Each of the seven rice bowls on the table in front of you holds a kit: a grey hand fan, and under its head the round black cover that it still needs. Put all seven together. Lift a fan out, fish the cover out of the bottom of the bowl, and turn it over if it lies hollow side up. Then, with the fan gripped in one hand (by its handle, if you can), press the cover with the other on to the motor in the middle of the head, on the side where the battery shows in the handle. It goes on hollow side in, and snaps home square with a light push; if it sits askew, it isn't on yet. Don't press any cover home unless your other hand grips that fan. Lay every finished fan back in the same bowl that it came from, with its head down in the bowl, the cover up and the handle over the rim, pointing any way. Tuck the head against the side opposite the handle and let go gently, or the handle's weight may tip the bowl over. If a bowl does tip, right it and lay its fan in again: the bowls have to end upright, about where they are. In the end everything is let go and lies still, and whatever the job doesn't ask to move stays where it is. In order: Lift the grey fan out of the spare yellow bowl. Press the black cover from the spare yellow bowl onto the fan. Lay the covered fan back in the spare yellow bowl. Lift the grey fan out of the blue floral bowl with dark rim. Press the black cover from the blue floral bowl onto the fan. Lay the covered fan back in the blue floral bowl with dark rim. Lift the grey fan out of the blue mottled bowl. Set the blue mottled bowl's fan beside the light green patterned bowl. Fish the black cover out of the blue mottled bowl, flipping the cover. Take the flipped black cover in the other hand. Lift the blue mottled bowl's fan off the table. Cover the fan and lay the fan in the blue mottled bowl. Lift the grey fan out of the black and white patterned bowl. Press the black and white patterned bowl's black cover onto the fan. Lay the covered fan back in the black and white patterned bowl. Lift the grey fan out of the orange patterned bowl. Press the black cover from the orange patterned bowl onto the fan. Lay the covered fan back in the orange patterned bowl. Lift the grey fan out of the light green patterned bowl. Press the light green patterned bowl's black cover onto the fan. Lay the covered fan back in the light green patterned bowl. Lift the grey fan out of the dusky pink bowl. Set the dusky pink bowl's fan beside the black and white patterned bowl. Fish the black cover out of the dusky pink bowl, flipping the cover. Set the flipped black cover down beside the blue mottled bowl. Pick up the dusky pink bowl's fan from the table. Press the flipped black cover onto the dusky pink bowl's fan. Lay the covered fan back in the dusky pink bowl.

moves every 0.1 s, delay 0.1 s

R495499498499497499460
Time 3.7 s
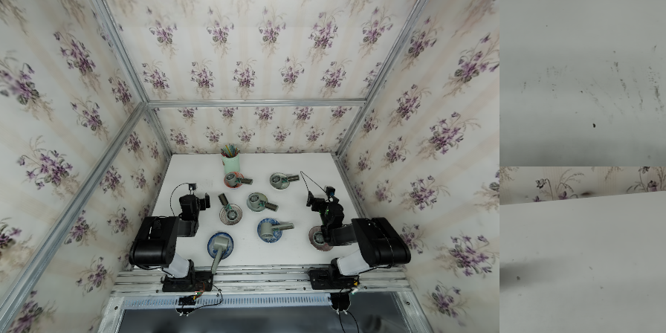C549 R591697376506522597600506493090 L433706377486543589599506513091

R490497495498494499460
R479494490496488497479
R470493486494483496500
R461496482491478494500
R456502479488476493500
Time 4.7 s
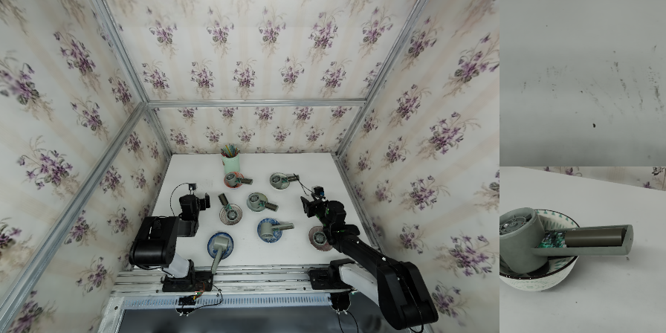C549 R571690366472531591595498530050 L433706377486543589599506513091

R456497476488474492500
R457496475488474492500
R457495475489474492500
R458493475489474493500
R458493475489474493500
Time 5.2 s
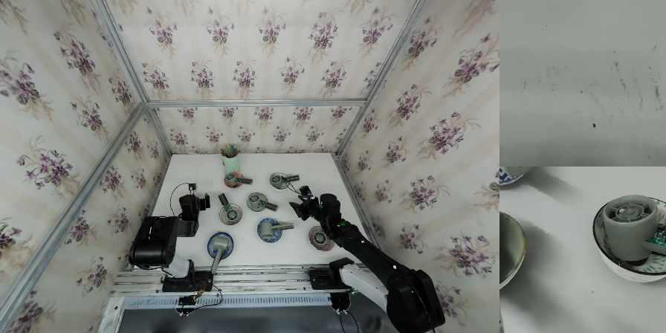C549 R555687359449545573581495559050 L433706377486543589599506513091

R461496476489475493500
R464497477491477494500
R476499482493484496500
R478500486494487496500
R479500490495488497500
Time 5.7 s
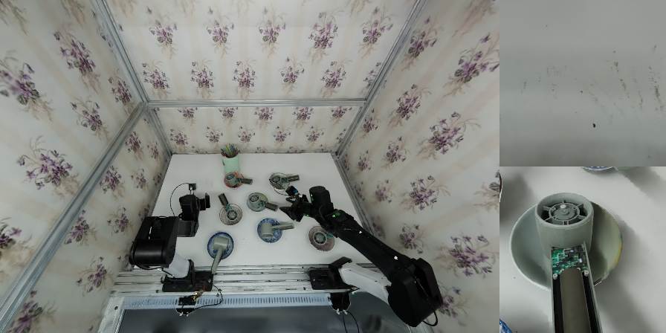C549 R540685352435557550560497580050 L433706377486543589599506513091

R479498493496489498500
R483500497498492499500
R486501499499494500500
R487501502500496500500
R487499504501497501500
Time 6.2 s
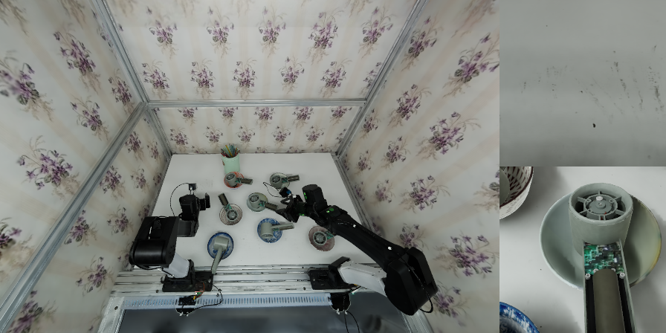C549 R535688350433562541552500585050 L433706377486543589599506513091

R488495505502497501500
R489495506502498502500
R489495507502498502500
R489495507503498502500
R490493506503498502500
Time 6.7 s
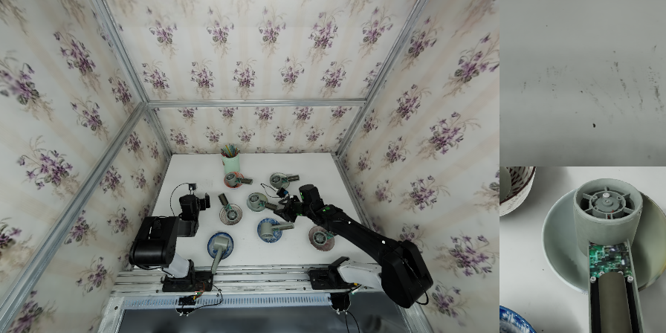C549 R533690351433563539551501586050 L433706377486543589599506513091

R492491505503499502500
R493491504
R493492503
R494493503
R494493503
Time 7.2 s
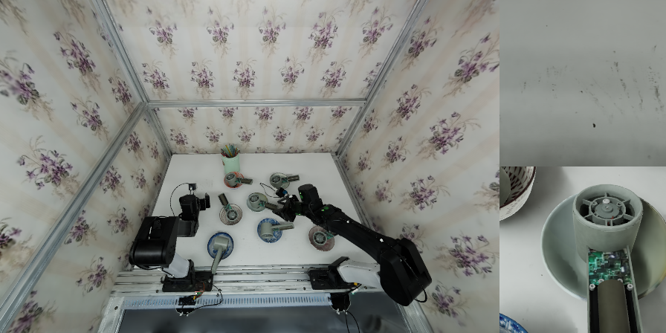C549 R532690351432562540550500586050 L433706377486543589599506513091

R495494503
R497495502
R499497501
hold
hold
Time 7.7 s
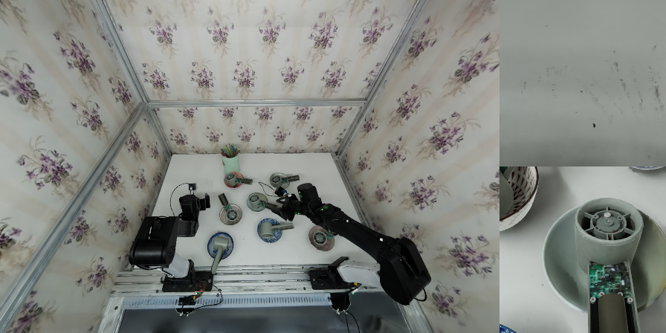C549 R531688352431560540550499587050 L433706377486543589599506513091

R497505506
R493510512500500501500
R487518521500499502500
R484521525501499503500
R485514522502499504500
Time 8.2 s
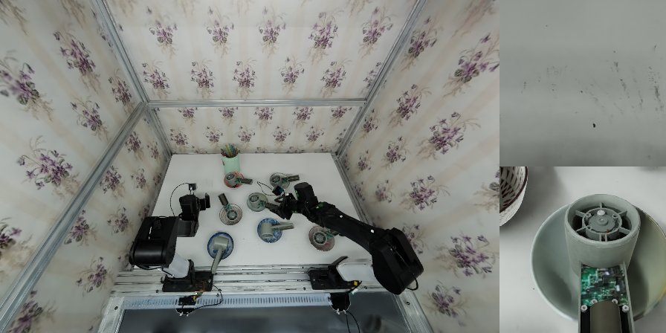C549 R529694356432562539550500587050 L433706377486543589599506513091

R486511516503499504500
R487508512504499504500
R487511509503498504500
R491509505502499503500
R493508503
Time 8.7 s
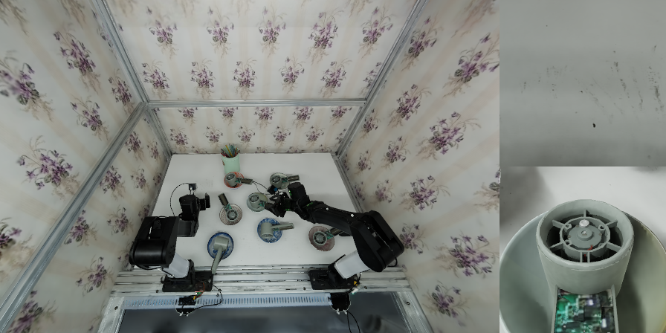C549 R524701362431560540550500587050 L433706377486543589599506513091

R495508501
R496512500
R497515499
R498514498
R499514497
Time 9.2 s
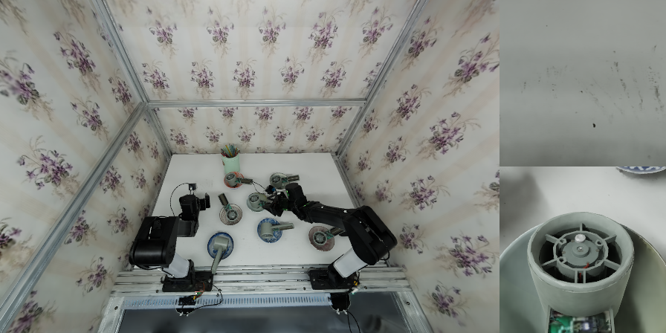C549 R522702364429558541550500587050 L433706377486543589599506513091

R500515497
R501515497
R502513496
R503511495
R503510494
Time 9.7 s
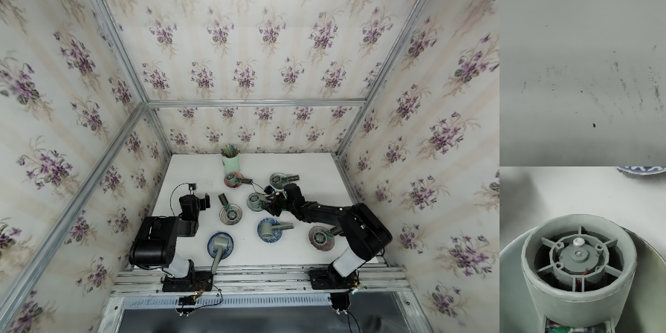C549 R520704365429557541549499587050 L433706377486543589599506513091

R503511494
R503511494
R503510494
R503507496
R501503498
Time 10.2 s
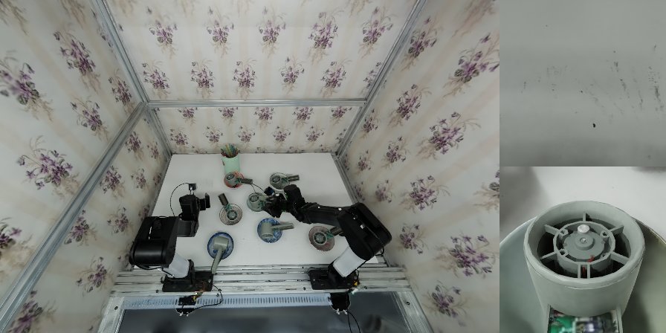C549 R521706364429558540549500587050 L433706377486543589599506513091

hold
hold
hold
R500500500500500500460 L507495499497501500460
R500500500500500500460 L514491498495503499460
R500500499500499500466 L524480497491505499476
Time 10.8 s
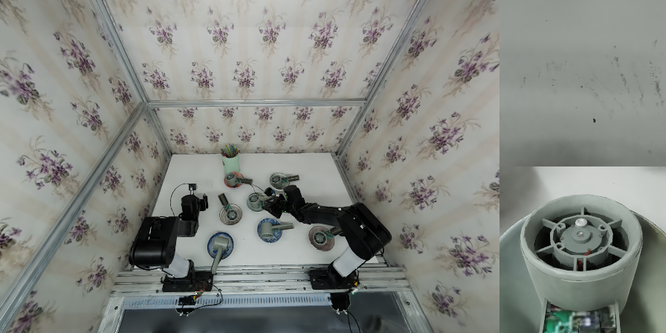C549 R521707364429558540550500587035 L433707377487545588599506512062

R500500499500499500465 L531471498489506498495
R500500499500499500465 L528476497488505498500
R503495498 L527485491483504499500
R506491496 L527493486479504499500
R508487495 L527490486479504499500
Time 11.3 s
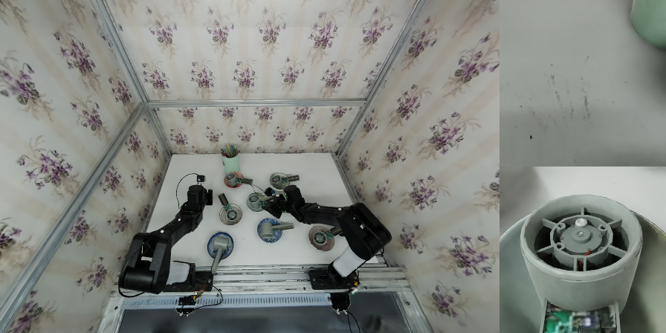C549 R521707363429558540550500587036 L447695378497554584600505500047

R512470493 L534479486478505499500
R514453492 L540474484476507499500
R516443491504500501490 L542479482475507500500
R514437492507501501490 L539492480474506501500
R512445493508501501490 L529507478474505502500
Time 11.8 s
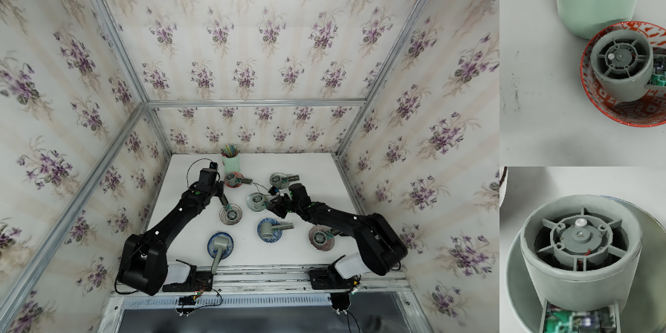C549 R526698359431561539550501587036 L464681377508569572599501488047

R518460488511504499490 L529513477474505503500
R525473483514507497490 L533510479476505504500
R526481483515507497490 L530507483480504503500
R525485483515507497490 L532511484481504504500
R523484486516507497490 L531516483480504505500
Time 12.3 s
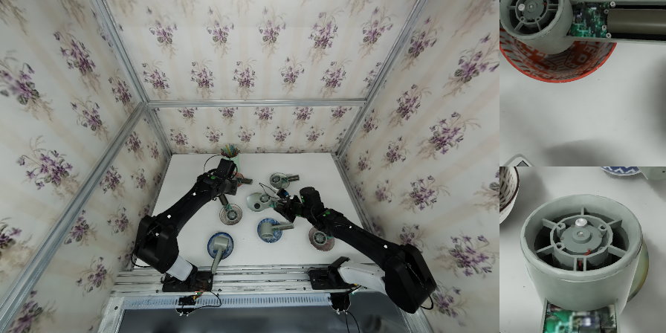C549 R534688352434557550555491583036 L480683373511585551598500478047

R521483487515507497490 L529516486481503506500
R520481489515507498490 L530518486481504506500
R519482491514507498490 L532518484481504506500
R517486492513507498490 L528516485482504506500
R516487493512506498490 L529518485481504507500
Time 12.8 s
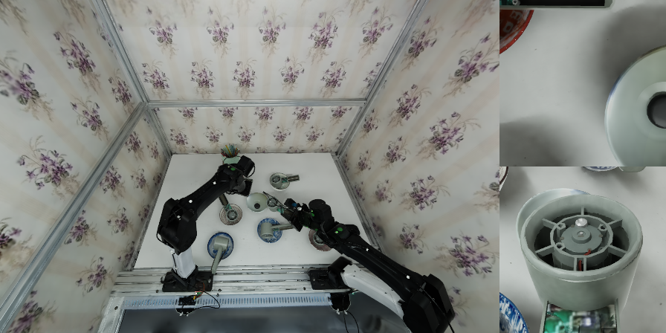C549 R541686344440551561559477577036 L494688371509594532596501471047

R515486494511506499490 L527518484481504507500
R513486497509505499490 L520514485484502506500
R509487499508504500490 L514516485486502506500
R507488500507503500490 L510516485487501506500
R506489500507503500490 L510516489489501505500
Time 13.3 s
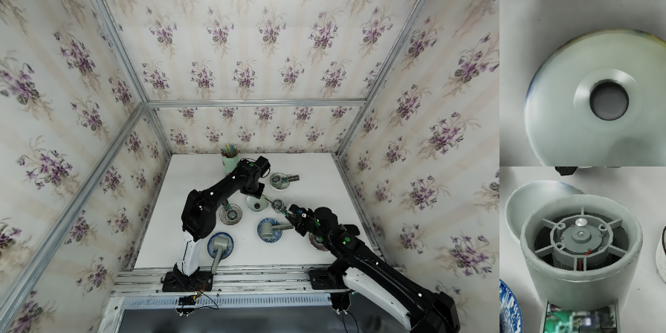C549 R545685341444548567562470573036 L507694368506599516594500465047

R504487501507502500490 L506513491491500504500
R503486502506502501490 L501513491493500504500
R502487503506502501490 L499511493494500503500
R501486503506501502490 L499512495495500502500
R501486504506501502490 L499514496496499502500
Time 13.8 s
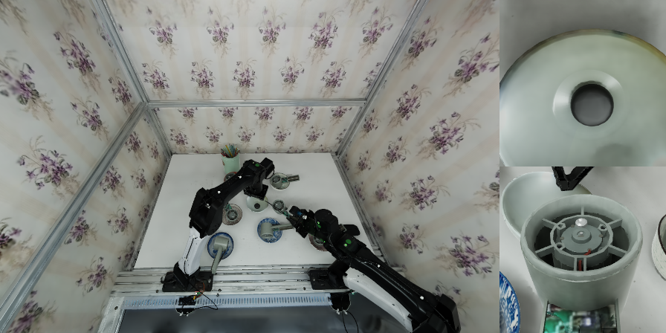C549 R547685340446549569562468572036 L510698368504599511593501463047

R501486504506501502490 L499513497496499502500
R501487504505501502490 L498514497496499503500
R500489504504501502490 L498516497496500503500
R500491503503501502490 L498516497496500502500
R499492503502500502490 L498513497497500502500
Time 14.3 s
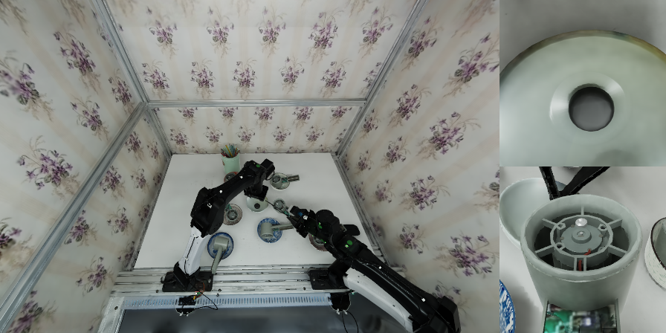C549 R547684340446546570563467570036 L510700368503600509593501463047

R499493502 L497511496497500502500
R499495502 L497509496497500502500
R499496501 L497508496497500502500
R499496501 L497508496497500503500
R499496500 L497508495497500503500
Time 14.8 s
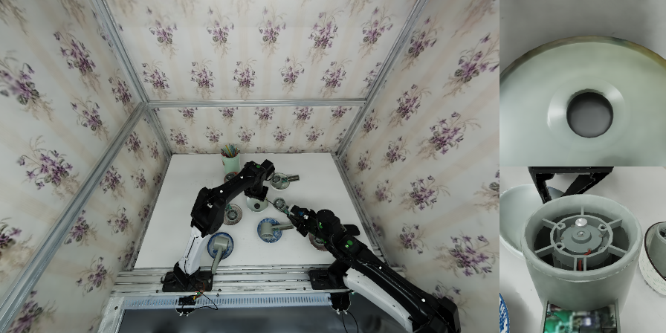C549 R547683341446545571563466570036 L511701368503599509593500463047

R498496500 L497507495497500502500
R499497500 L497505496497500502500
L498503496
L498501498
hold
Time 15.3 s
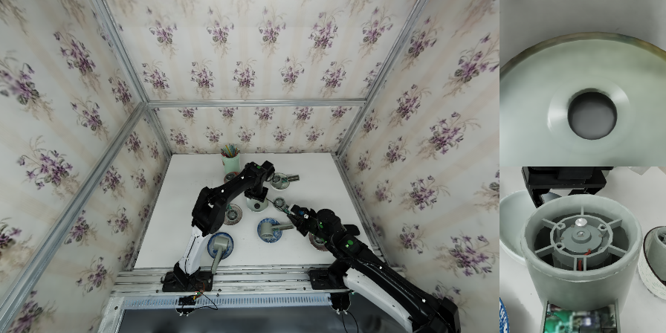C549 R547682341445544571563466570036 L510703367502600507593501463047

hold
hold
L501498500
L501498501
L501498501
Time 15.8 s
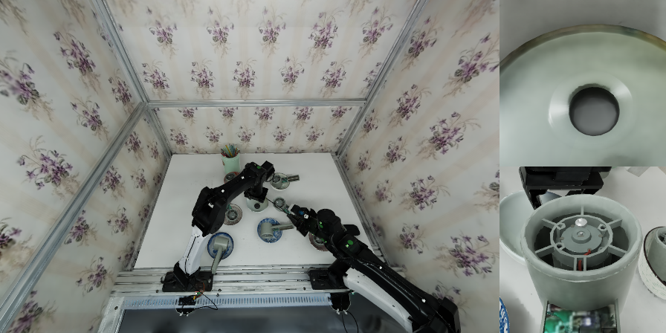C549 R547682341445544571563466570036 L510704367501600507593501463047

L501498501
L501498501
L501498501
L505504502
L508510502
L508517502
L506522503
L505523502
L503520501
L502519502
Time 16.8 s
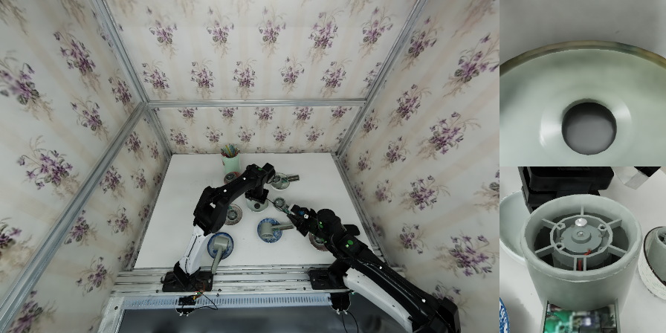C549 R547682341445544571563466570036 L511708367501600506593501463047

L502517502
L501517501
L501518500
L500515500
L501515500
